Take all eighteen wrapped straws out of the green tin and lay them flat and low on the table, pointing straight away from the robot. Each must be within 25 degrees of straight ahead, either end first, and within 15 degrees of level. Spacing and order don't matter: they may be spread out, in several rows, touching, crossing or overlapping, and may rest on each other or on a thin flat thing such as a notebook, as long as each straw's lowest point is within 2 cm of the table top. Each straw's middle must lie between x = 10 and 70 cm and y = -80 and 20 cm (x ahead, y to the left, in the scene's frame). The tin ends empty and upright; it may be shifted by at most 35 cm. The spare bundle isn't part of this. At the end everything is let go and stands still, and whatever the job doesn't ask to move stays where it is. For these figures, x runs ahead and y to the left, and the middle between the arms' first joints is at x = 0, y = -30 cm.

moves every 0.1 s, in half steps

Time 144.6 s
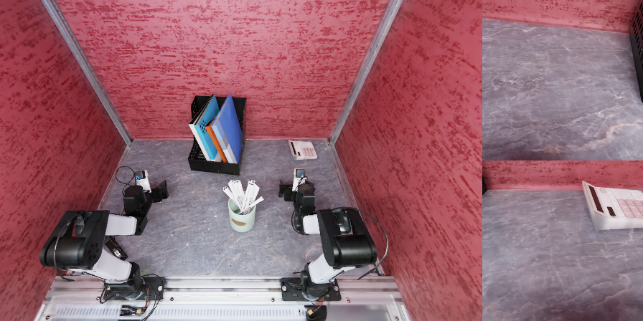C550 R554696383499533594600500501098 L402698382495537593599491509097

L520494493497510512483
L539488489493518525483
L554478482492528536475
L559470482492530543483
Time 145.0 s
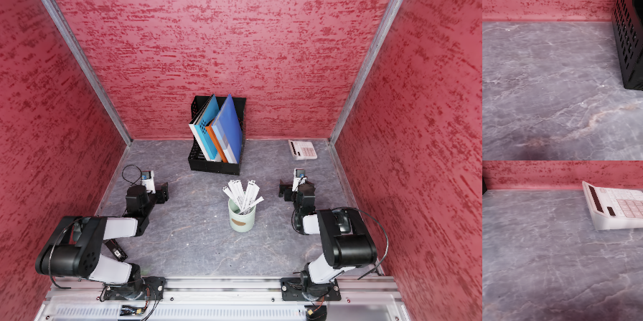C550 R554696383499533594600500501098 L408697380501540592600500499069

L553472478490530547475
L552476479490530550483
L549474479490530550476
L548472477490528550484
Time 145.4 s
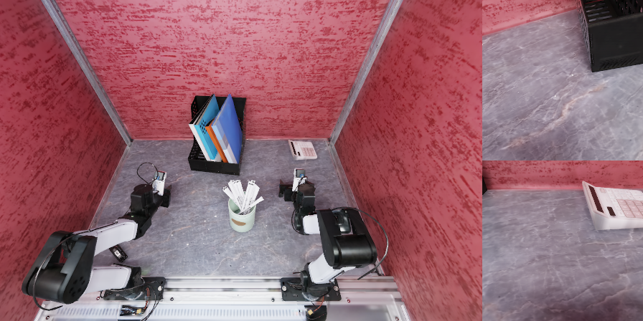C550 R554696383499533594600500501098 L418693376508545589596520481038

L545470474491528552491
L544468472491528552500
L543468471491528552500
L542468469490528550500
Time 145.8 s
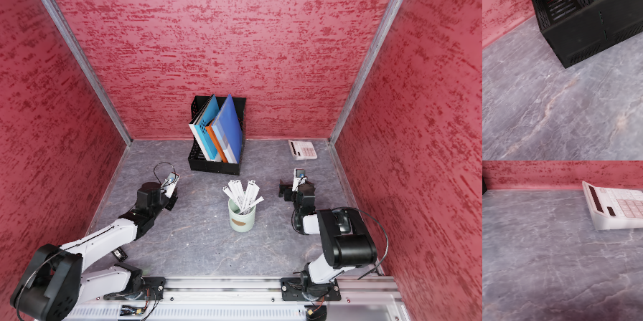C550 R554696383499533594600500501098 L426689372512550586587537467033

L541468468490528550500
L539468466491528552500
L539468466491528552500
L538468464492528550500
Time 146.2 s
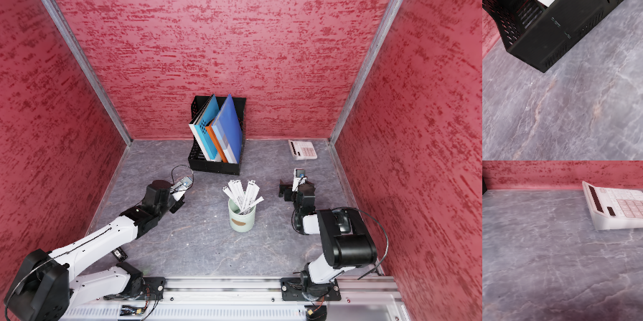C550 R554696383499533594600500501098 L435686367514557581569553451033

L535466464492528550500
L534464462494528549500
L535464464494528549500
L535466464494528549500
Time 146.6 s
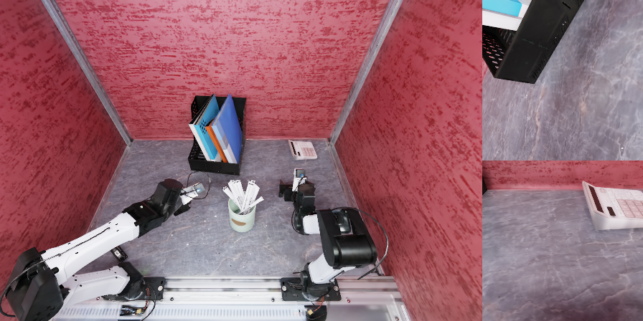C550 R554696383499533594600500501098 L445680360515564576543565437033

L535472464492526550500
L533476463491526552500
L533478463491526552500
L530476463492526553500
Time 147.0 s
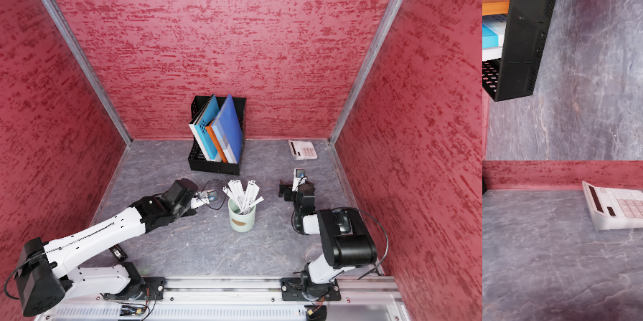C550 R554696383499533594600500501098 L454676355512570571517569429033

L531476465494528552500
L531478465494528552500
L529478466494528552500
L531478467494528552500
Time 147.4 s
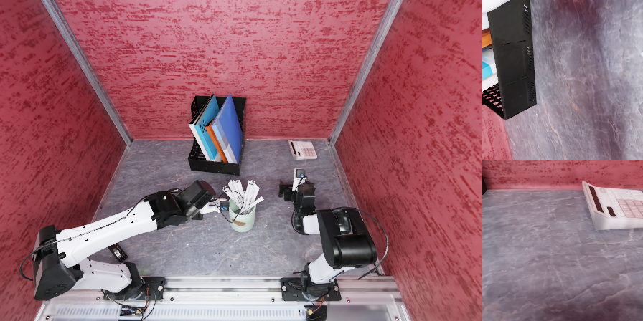C550 R554696383499533594600500501098 L463673349508574566490567426033

L531480467494528552500
L529480469494530552500
L530482470494530552500
L530484470494530552500
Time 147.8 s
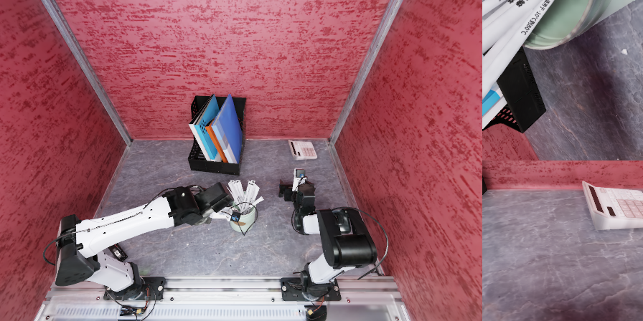C550 R554696383499533594600500501098 L470670345503578563468560427033

L531486472495532554500
L531488472495532554500
L531488475495532554500
L531490477495532554500
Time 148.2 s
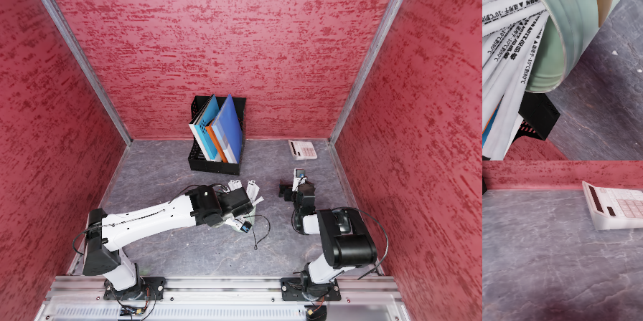C550 R554696383499533594600500501098 L481669341496580560442547434033

L527492480495530554500
L520494483495528551500
L511496484496524545500
L494494489498518534500
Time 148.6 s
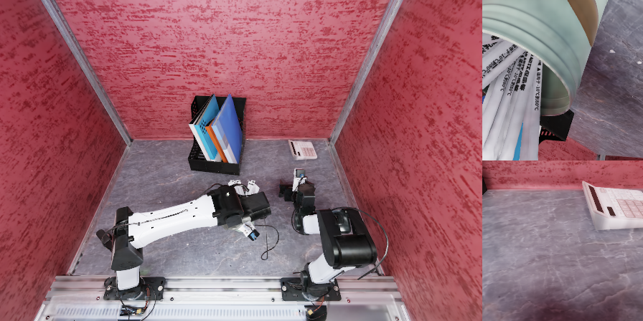C550 R554696383499533594600500501098 L488669338490580559427534441033

L492494493500514530500
L496494495500514527500
L505496496499514526500
L505500494499514526500
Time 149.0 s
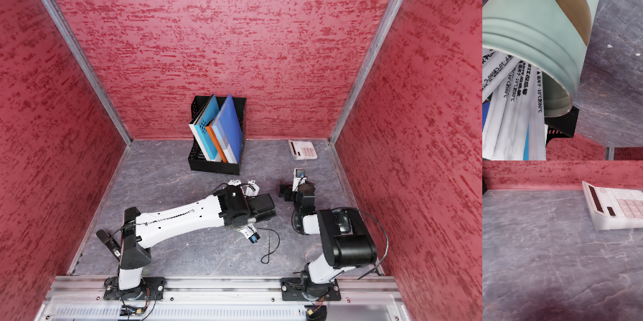C550 R554696383499533594600500501098 L490668338487580559422528445033

L502498493499512526500
L502498493499512526500
L499496496499512523500
L492498496500508520500
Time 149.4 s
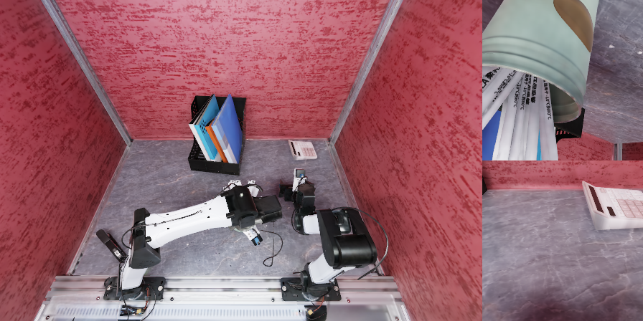C550 R554696383499533594600500501098 L493669337485580558417522449033

L488498497502506516500
L489496498502504513500
L490498497502504513500
L489498498502504513500
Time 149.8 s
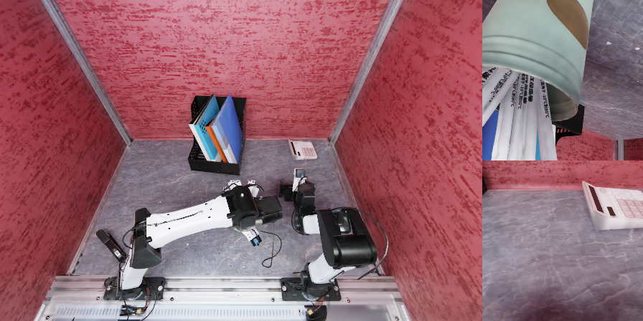C550 R554696383499533594600500501098 L492668337484579559416520450033

L492498499503502510500
L494500499500502507500
hold
hold
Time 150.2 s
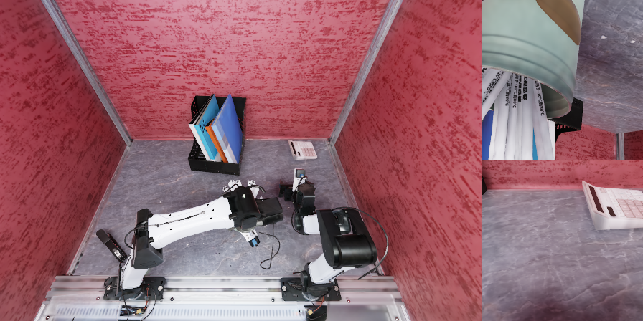C550 R554696383499533594600500501098 L491668337481578559415517451033

hold
hold
hold
L493520515498500511500
L486540528495500521500
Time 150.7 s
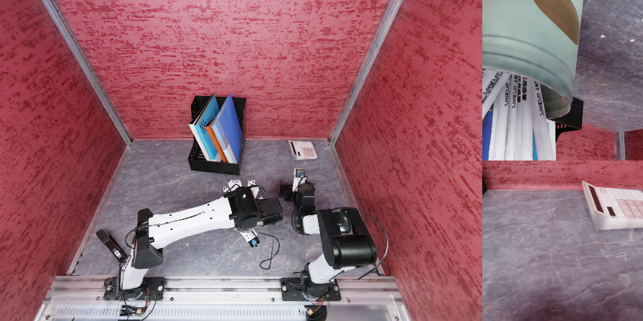C550 R554696383499533594600500501098 L491669337480578559414515451033

L485538526495500521500
L480540530495498521500
L477536529494498519500
L476532525496498518500
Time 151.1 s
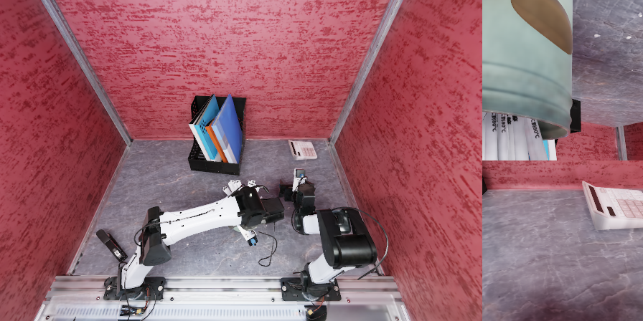C550 R554696383499533594600500501098 L490675340473577558413506452033

L478534521496498515500
L479534518496500511500
L482532516498500507500
L487528517
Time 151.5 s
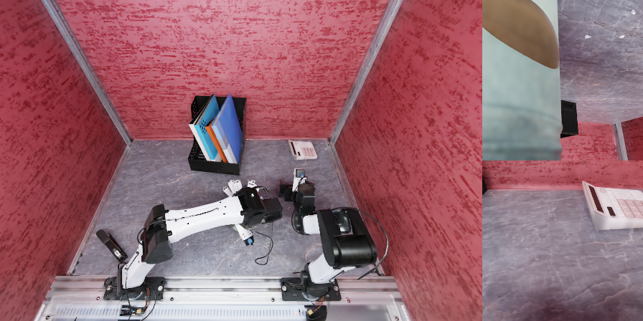C550 R554696383499533594600500501098 L488679342469576556412499452033

L491520514
L492516513
L489514513
L491512514
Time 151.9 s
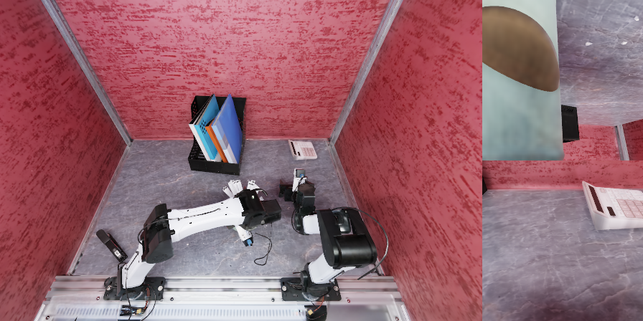C550 R554696383499533594600500501098 L488684343468576556412498452033

L491504512
L491498512502496496495
L492494509502496496495
L490494507500498497495
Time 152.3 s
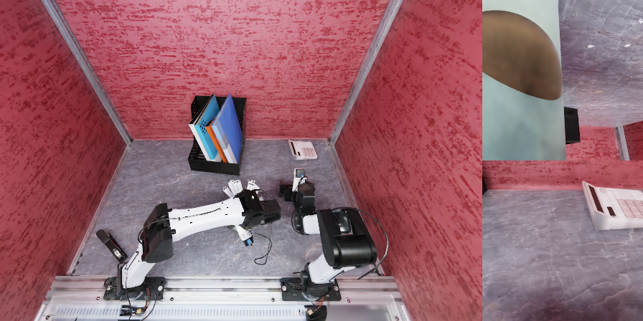C550 R554696383499533594600500501098 L488685344468576556412498452029

L490494507500498497495
L490494507500496497495
L489494506500498497495
L491492502500498497495
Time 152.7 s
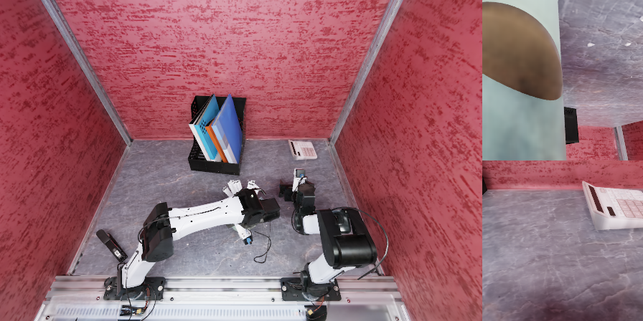C550 R554696383499533594600500501098 L487685345467576556413498451023

L496490498500500497495
L500490497500500497495
L500494497499500498495
L500496497499500498495
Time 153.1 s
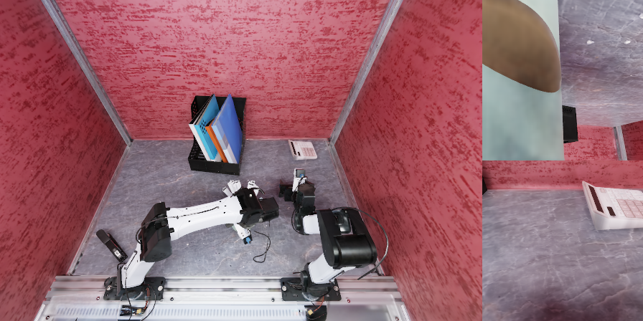C550 R554696383499533594600500501098 L487685345468576556413499451016

L500496497500500500495
L500498497500500500495
L500498497500500500495
L500498497500500500495
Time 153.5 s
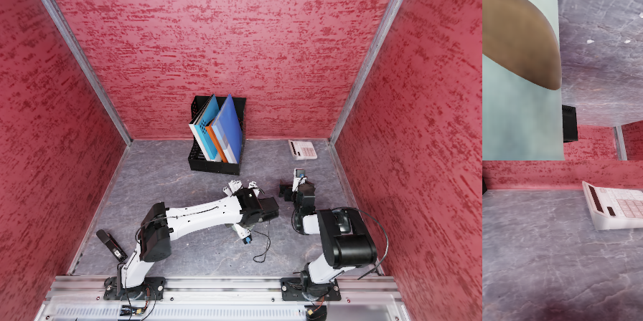C550 R554696383499533594600500501098 L487684345468576557413499451007

L502500499500500500495
L502500499500500500495
L502500499500500500495
L502500499500500500508
hold
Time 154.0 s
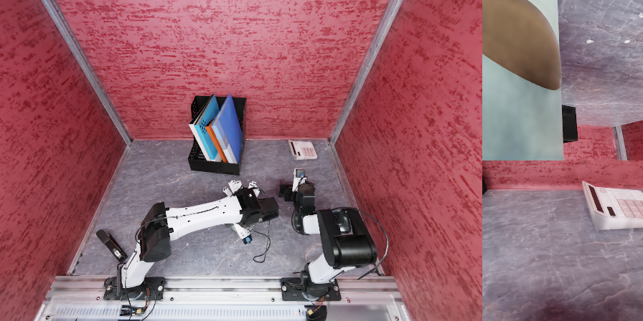C550 R554696383499533594600500501098 L487684345468576556413499451007

hold
hold
L496484498501492492490
L492468496504482482494
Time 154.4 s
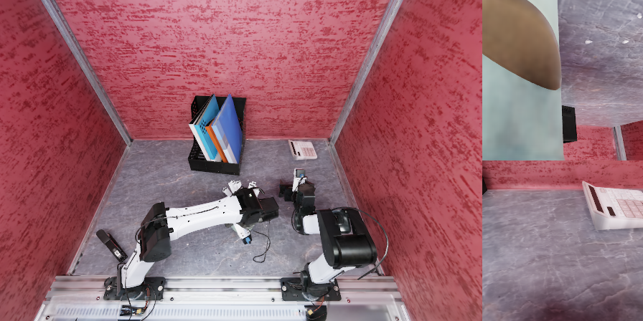C550 R554696383499533594600500501098 L486684345468576556413499451007

L491462494506472471494
L494456495510464460494
L493456498514460455494
L494462499514456452494
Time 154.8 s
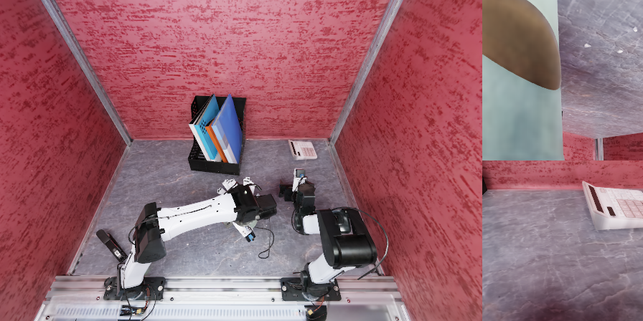C550 R554696383499533594600500501098 L485679342472580553422513439007

L494474502514454452494
L494484502513452453494
L497494502513452453494
L502494503514452452494
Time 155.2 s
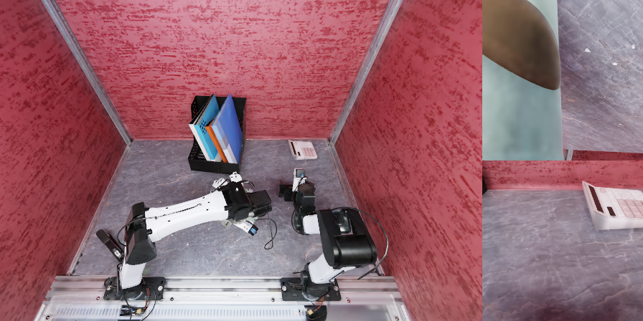C550 R554696383499533594600500501098 L483676341475582551437526427007

L504496502515452449494
L507494502516452448494
L508496504515452447494
L512498506517452445494
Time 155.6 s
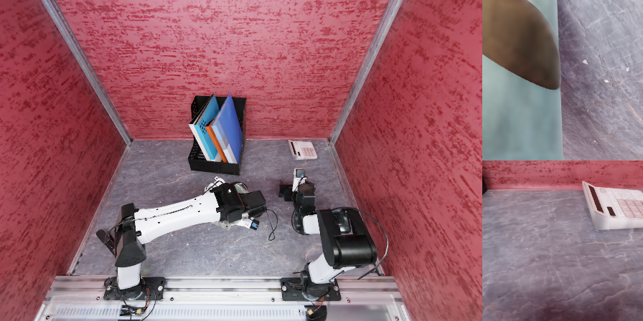C550 R554696383499533594600500501098 L481676339480584550459539417007

L514500505517452445494
L515502507517452445495
L518502507516452444494
L519504506517452443494
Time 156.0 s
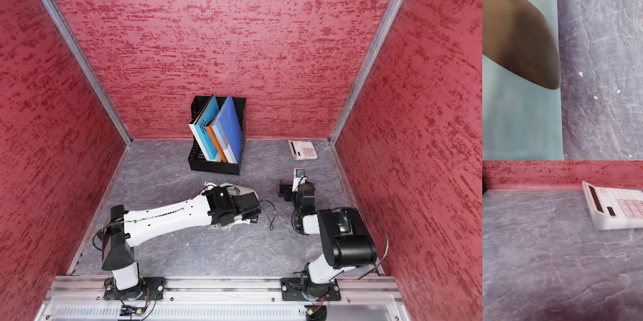C550 R554696383499533594600500501098 L480677338485585550486548414007

L521504505517452443494
L521504505517452443495
L522504506517452443495
L524504505517454443495
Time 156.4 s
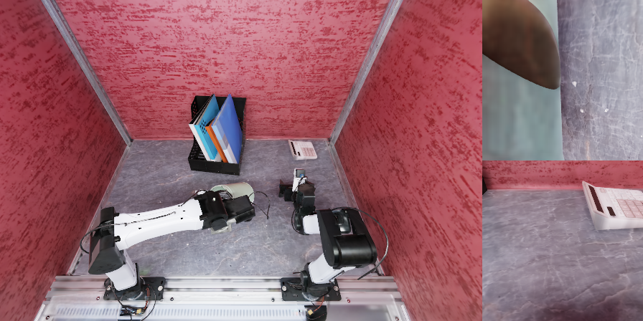C550 R554696383499533594600500501098 L478680337491585551515552416007

L525506504519454441495
L525506504519454441495
L526506505519454441495
L526504508520452440495
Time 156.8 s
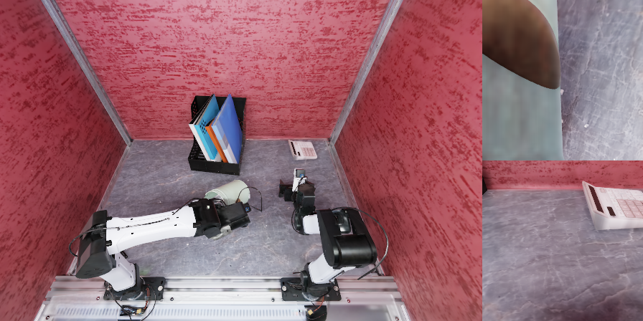C550 R554696383499533594600500501098 L478683334498585553544549425007

L523504508520452440495
L520504510522452442495
L519502513523452443495
L518500514524452442495
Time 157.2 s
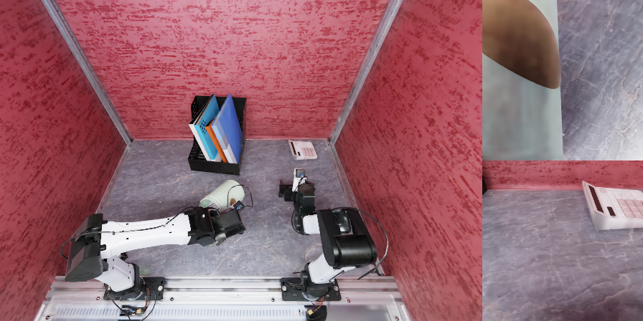C550 R554696383499533594600500501098 L477687332502583555565541436007

L516500515524452442495
L513498515524450442495
L513496515524450442495
L512496516524450442495
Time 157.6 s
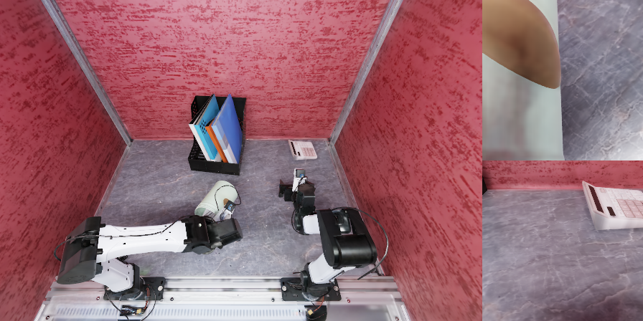C550 R554696383499533594600500501098 L477691331506580560584528453007

L509496516524450442495
L506494515524450442495
L503492515526450444495
L502492516526452444495
